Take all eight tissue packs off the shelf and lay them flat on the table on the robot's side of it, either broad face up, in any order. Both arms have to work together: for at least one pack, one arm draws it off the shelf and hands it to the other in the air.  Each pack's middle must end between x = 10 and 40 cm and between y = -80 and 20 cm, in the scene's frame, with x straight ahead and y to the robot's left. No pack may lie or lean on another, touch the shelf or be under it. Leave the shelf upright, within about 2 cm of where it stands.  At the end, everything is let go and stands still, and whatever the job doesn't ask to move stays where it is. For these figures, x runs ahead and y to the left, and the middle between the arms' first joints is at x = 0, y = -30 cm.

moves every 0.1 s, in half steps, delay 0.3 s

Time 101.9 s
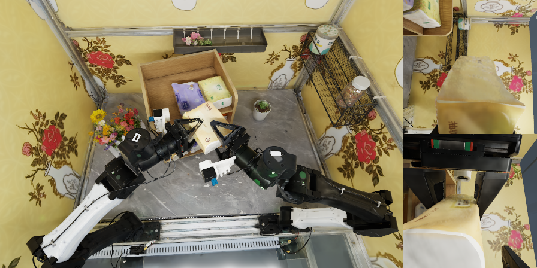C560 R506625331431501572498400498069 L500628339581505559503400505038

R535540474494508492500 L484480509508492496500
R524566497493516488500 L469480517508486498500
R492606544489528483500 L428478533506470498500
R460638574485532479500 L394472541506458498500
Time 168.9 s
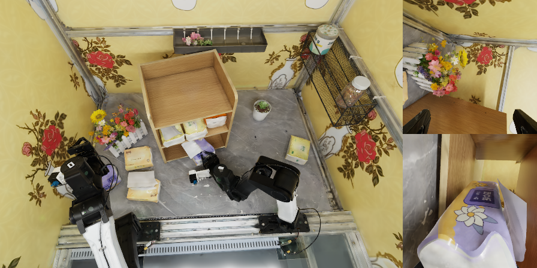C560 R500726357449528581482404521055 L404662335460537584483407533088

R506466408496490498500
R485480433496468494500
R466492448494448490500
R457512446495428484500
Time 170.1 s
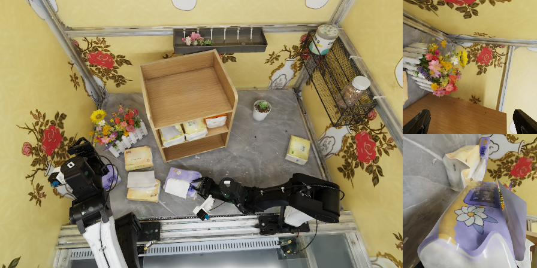C560 R489718318411536528464407507055 L404662335460537584483407533088

R480508499500492498514
R480502501498494496524
R486512501496496490516
R496524498495498486514
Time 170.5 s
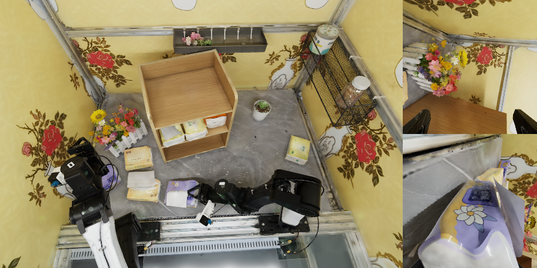C560 R488729314412544516456410505063 L404662335460537584483407533088

R502530498495498486506
R504526498495498488500
R502522498496498490500
R502518500496498492500
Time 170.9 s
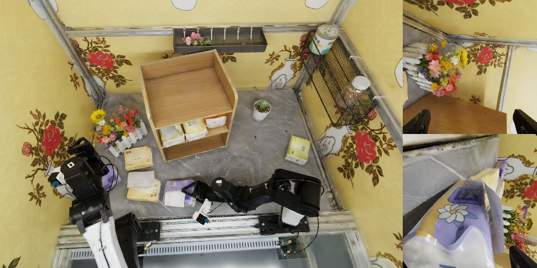C560 R485727315411544516456410504085 L404662335460537584483407533088

R500516500496498494500
R502514500
R502512498
R502512496
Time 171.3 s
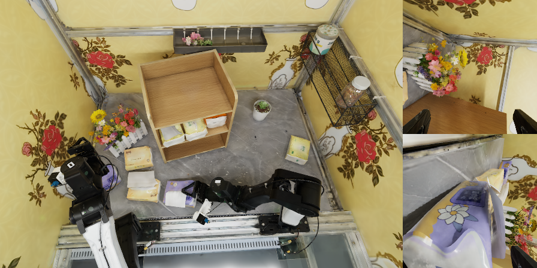C560 R485729315413547515454412505088 L404662335460537584483407533088

R500508498
hold
hold
hold
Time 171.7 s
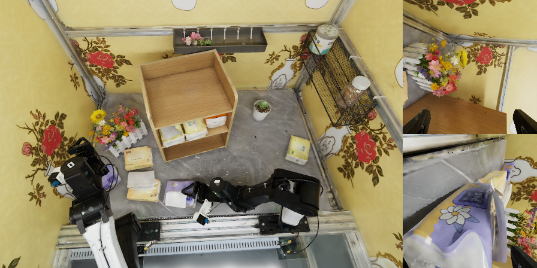C560 R485730314414548513452413505088 L404662335460537584483407533088

hold
R502500502500502496500
R504500500498502490500
R510502500497500478500
R516502499497502470500
R526482499498502466500
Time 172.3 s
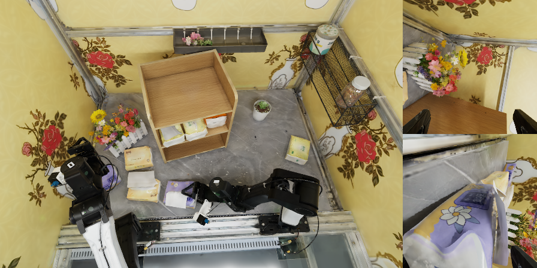C560 R485731314414550513450413506088 L404662335460537584483407533088

R536472496498502464500
R546444496497504470500
R552424497499504478500
R540422508504518492500
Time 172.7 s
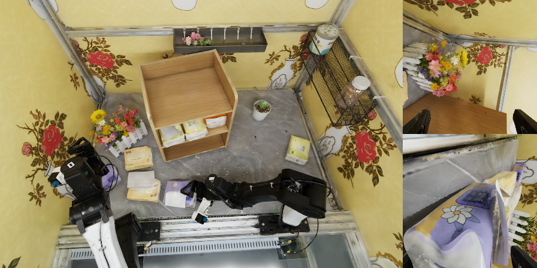C560 R486728314420559512441419507088 L404662335460537584483407533088

R525430521508532502500
R502450542513554513500
R483454557517568525500
R468440575524578537500
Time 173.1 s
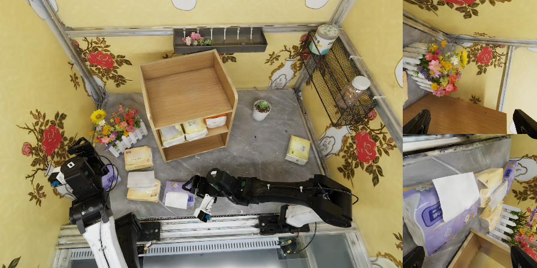C560 R489713315422561515439421508088 L404662335460537584483407533088

R462428590528586547500
R461414600531592554500
R461398604535596560500
R467400605533586558500
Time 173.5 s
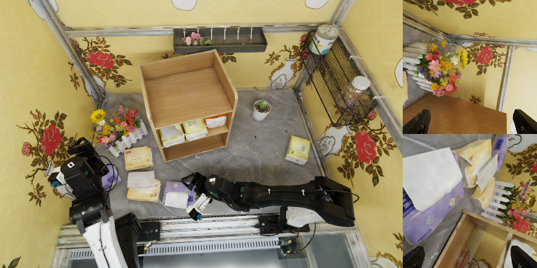C560 R486709320425553540448416516088 L404662335460537584483407533088

R473412601530574551500
R488434580520552539500
R495452560513534529500
R508464538509522518500
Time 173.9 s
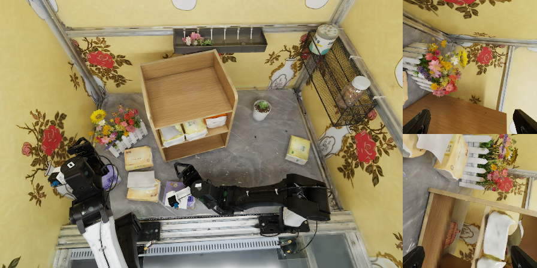C560 R477701333438530573472405516088 L404662335460537584483407533088

R509474524505516514500
R507480512504510510500
R506486508504508508500
R506488508504508506500
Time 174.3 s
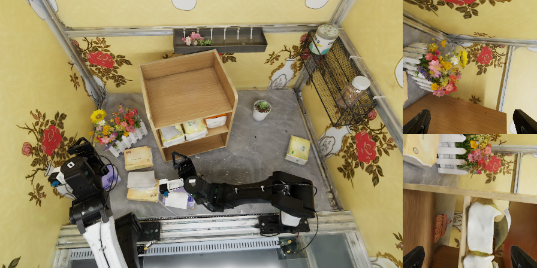C560 R475696341447519583485402513088 L404662335460537584483407533088

R506488508504508506500
R506490506502508504500
R504492504502504504500
R502494502
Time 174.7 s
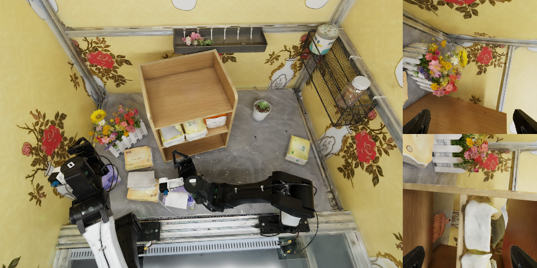C560 R475695341448518584487402513088 L404662335460537584483407533088

hold
hold
R500504498
R500504498
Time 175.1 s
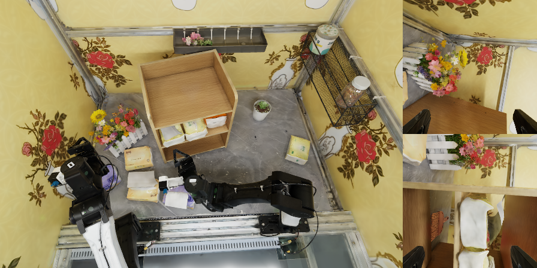C560 R475694342450516585490401512088 L404662335460537584483407533088

R500504500
R500504500
R500504498
R500504500
R500504500
R498506508
R493508518
R486510537498500498500
R477508553
R471500565
R469500567
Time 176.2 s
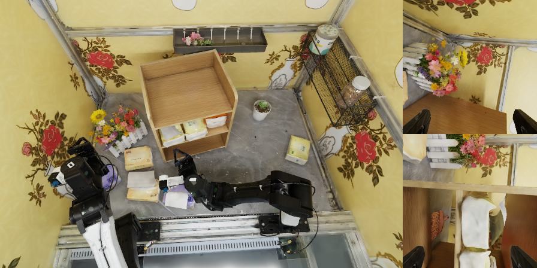C560 R476695344451516586489401512088 L404662335460537584483407533088

R467502566
R467502564500494502500
R467504556500494502500
R470506551498494502500
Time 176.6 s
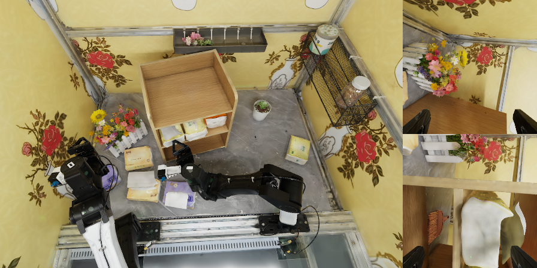C560 R473697355454517587488402513088 L404662335460537584483407533088

R474520533496492500495
R479532519494492498495
R488538503492494496490
R492544494492494494490
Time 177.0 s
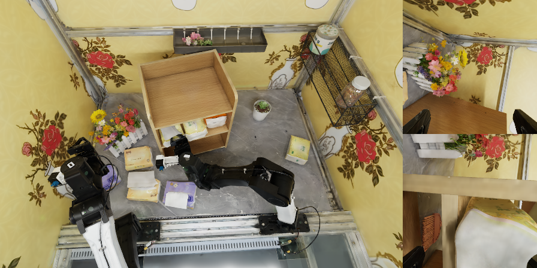C560 R470699365454518587489402514088 L404662335460537584483407533088

R497546476490494492491
R502548462490494490500
R509550448491496488500
R513550437489496485500
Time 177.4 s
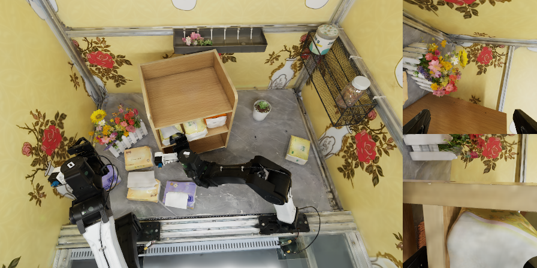C560 R469698368453515587492401513076 L404662335460537584483407533088

R513550431489496483500
R515548431489496481500
R517544447491496484495
R516536457493496484495
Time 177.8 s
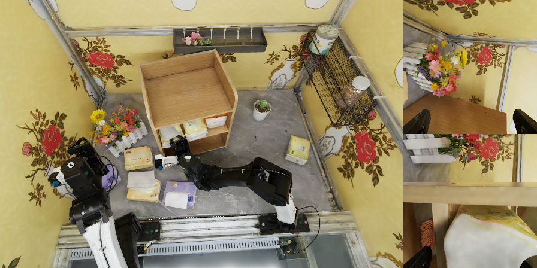C560 R469698363452514587495401513073 L404662335460537584483407533088

R513528471497496486490
R511520479501498488490
R509510482504498490490
R507504486508498492490
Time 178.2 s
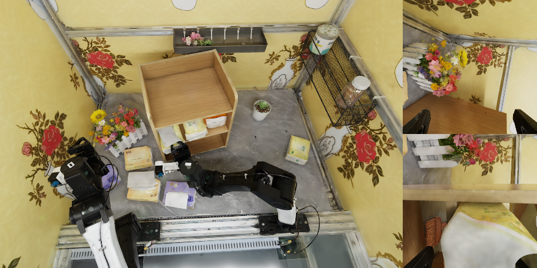C560 R470698358452514586495401513069 L404662335460537584483407533088

R507496488510498492490
R505490488510498494490
R505490488508498496490
R505486488506498498490
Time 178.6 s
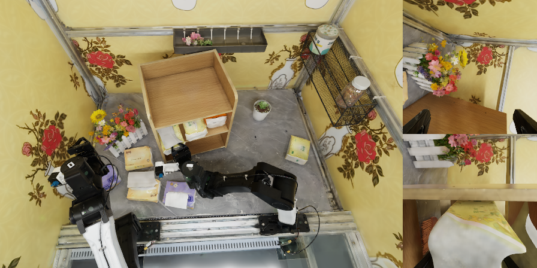C560 R470696357451510587496401509053 L404662335460537584483407533088

R503484488506498500490
R503482486504498500490
R503482486504498502495
R503482488502498504495
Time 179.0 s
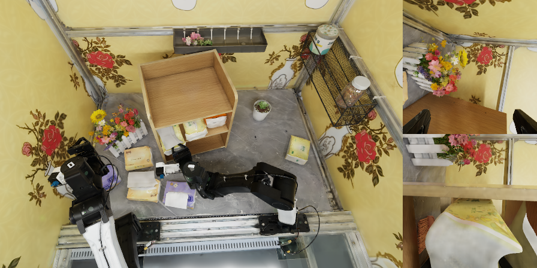C560 R471695357451509587494400506045 L404662335460537584483407533088

R503484488502498504495
R501484488502500504505
R501484488
R502484490
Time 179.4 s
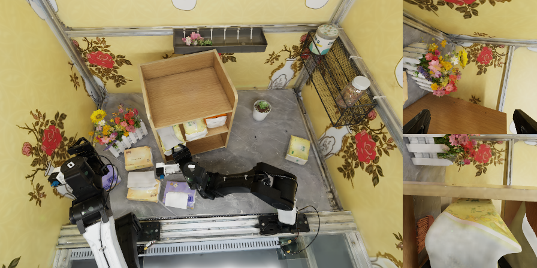C560 R471695356451508587493400505045 L404662335460537584483407533088

R502484494
R504484498
R502484500
R500486500
R500492500
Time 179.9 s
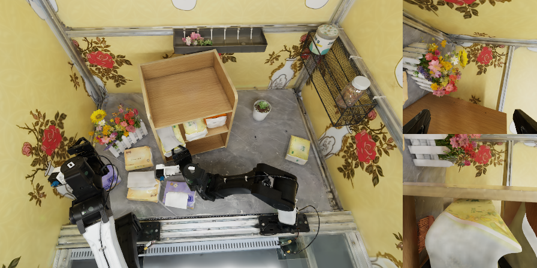C560 R471695355451508587493400505045 L404662335460537584483407533088

R498496500
R498496500
R498496500
R498496502
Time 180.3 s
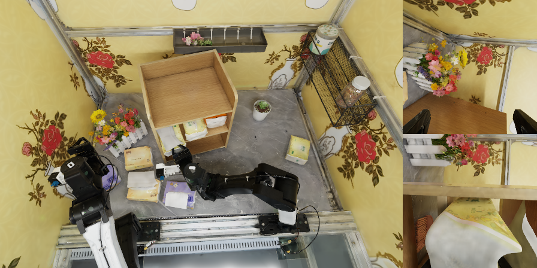C560 R471694355451507587494400505045 L404662335460537584483407533088

R498496502
R498496502
R498496502
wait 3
R503496486
R507492470
R517488433
R531490399
R559504391494494494500
R581516398490488492500
R615536440483476483500
R637552479475470477500
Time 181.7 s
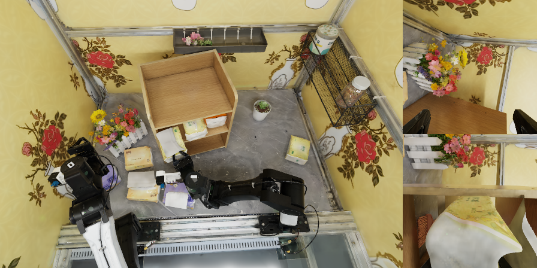C560 R474690344450506587495400504045 L404662335460537584483407533088

R644574495471458469500
R639592491468450464500
R624628454468434456500
R614658419468420448500
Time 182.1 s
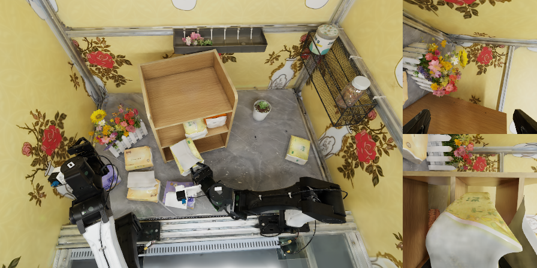C560 R493689334441511580492401508045 L404662335460537584483407533088

R601676399469414444500
R592680388469414444500
R561670399470426454500
R539662408472436463500
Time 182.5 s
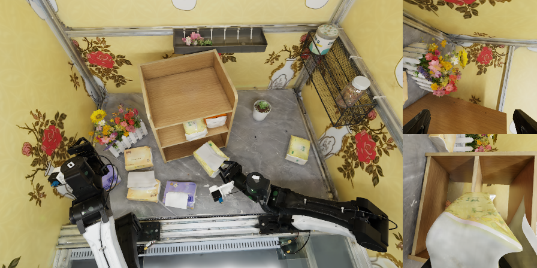C560 R517697334427524564480403514045 L404662335460537584483407533088

R512638426475452473500
R499612446481466481500
R490570465487480487517
R487538483492488490517
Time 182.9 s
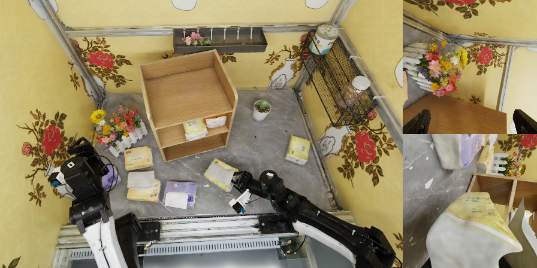C560 R527716325419543540459410513045 L404662335460537584483407533088

R487524487494492490532
R488524493493494486522
R494524496493498486518
R500526496493498486507
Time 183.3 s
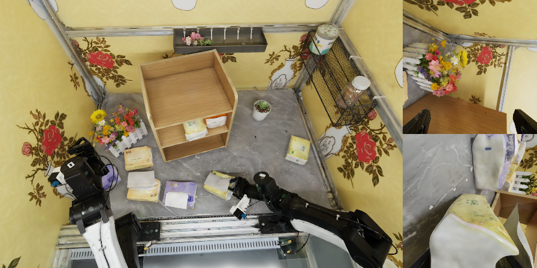C560 R526727321420552529450415515065 L404662335460537584483407533088

R506528490493498488500
R509526488492498490500
R507524488490498492500
R509524488490498492500
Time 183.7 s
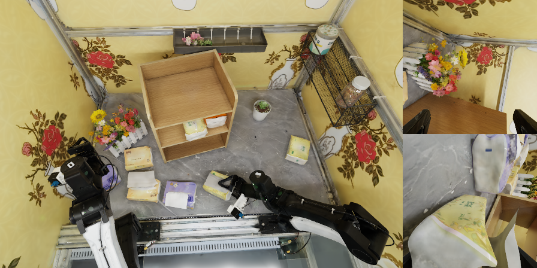C560 R524728322421554528447416514088 L404662335460537584483407533088

R507522488490498492500
R506518490492498494500
R504512492494498496500
R502508492
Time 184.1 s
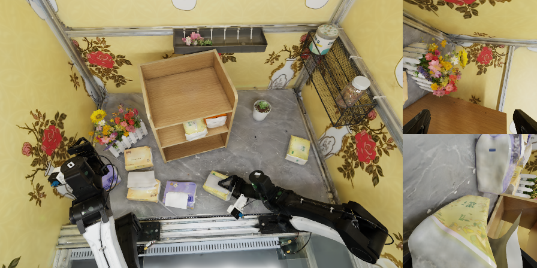C560 R524729321422556528446417515088 L404662335460537584483407533088

R500504494
R500502496
hold
hold
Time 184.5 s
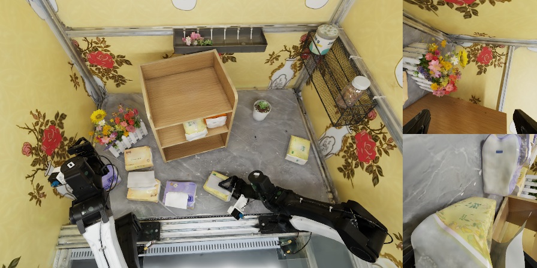C560 R525731321423558526444419516088 L404662335460537584483407533088

hold
hold
hold
R506502498500500498500
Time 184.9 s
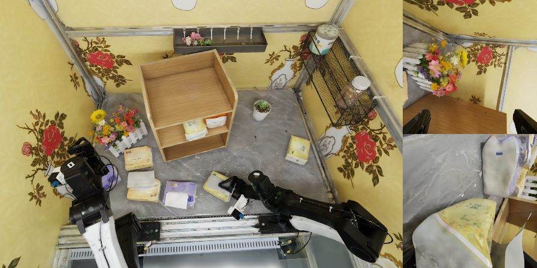C560 R525731320423558525444419517088 L404662335460537584483407533088

R512502497498502494500
R522504493496502490500
R532504492497502486500
R538494492495502482500
R545484490493502480500
R547456488493502482500
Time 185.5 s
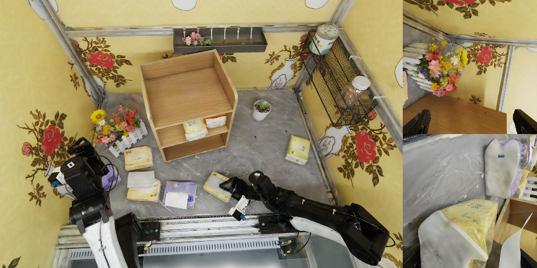C560 R526731319424560525443420517088 L404662335460537584483407533088

R549442482493500484500
R531434489494508492500
R512434499496518498500
R473446529503538512500
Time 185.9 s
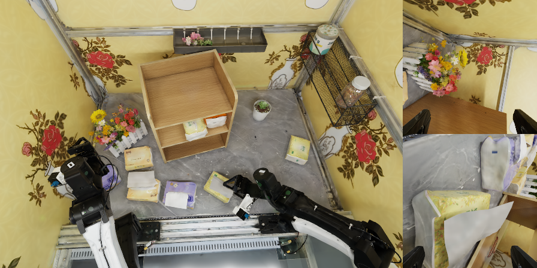C560 R530722320426562527440422516088 L404662335460537584483407533088

R441446561515558525500
R421440592524572537500
R414426618534584548500
R411404634541592560500
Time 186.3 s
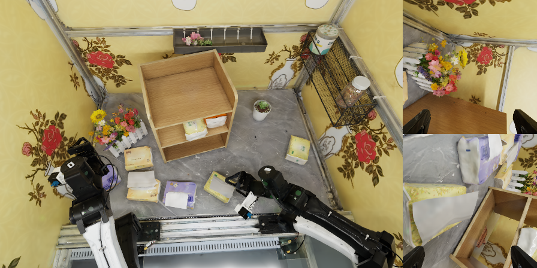C560 R529710319425559532443419516088 L404662335460537584483407533088

R409382638547594568500
R417370634545584570500
R430364627543572570500
R459380600533552560500
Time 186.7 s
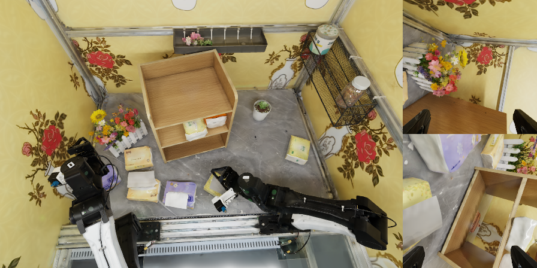C560 R513710330434548557455413521088 L404662335460537584483407533088

R481414571522536543500
R502440542513524529500
R509458528509518520500
R511470521505514514500
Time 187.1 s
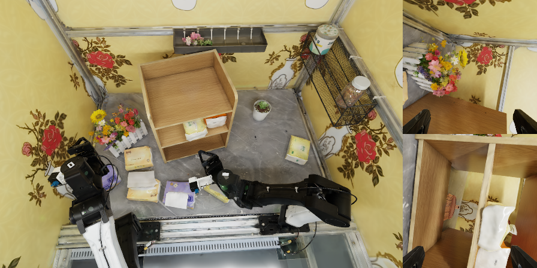C560 R500701344444526579477404515088 L404662335460537584483407533088

R511478517503512512500
R511482517504512510500
R511482517504512510500
R509484514504510508500
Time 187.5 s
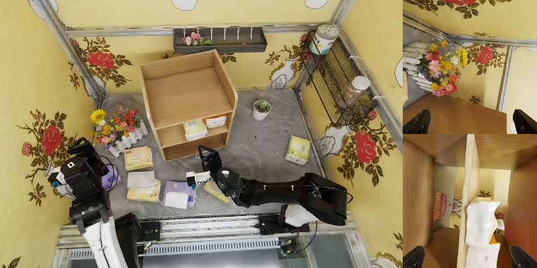C560 R499696347447518583485402512088 L404662335460537584483407533088

R506490508502506506500
R502494504
hold
hold
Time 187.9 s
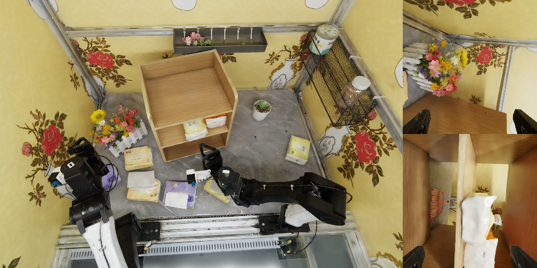C560 R500694349450515585489401511088 L404662335460537584483407533088

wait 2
R496504510
R491506520
R482508541498498498500
R473510553
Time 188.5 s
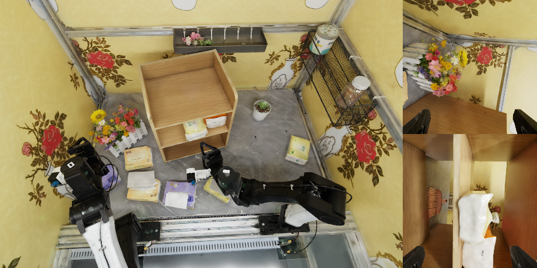C560 R501694350451514586491401511088 L404662335460537584483407533088

R469508561496494498500
R469510559498492498500
R469510557498490498500
R469514557498490496500
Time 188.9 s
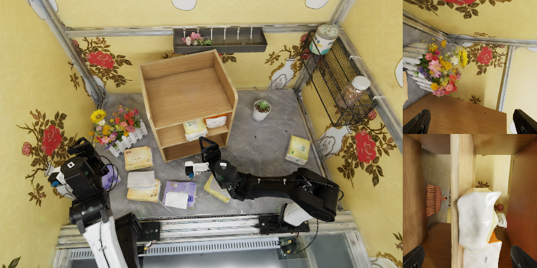C560 R499695358454515588491401512088 L404662335460537584483407533088

R469520553496490496500
R472522547496490496500
R477534527494490494495
R483548513492490492495
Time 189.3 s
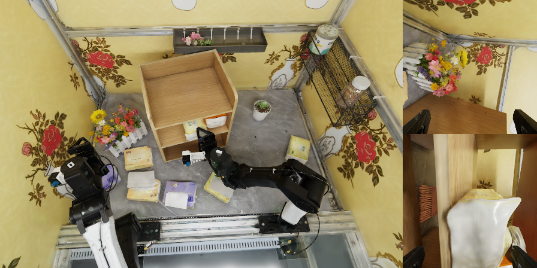C560 R496696370455516588491401514088 L404662335460537584483407533088

R488546495492490492490
R491544488490490490490
R497546470491492488491
R502548456489492485500
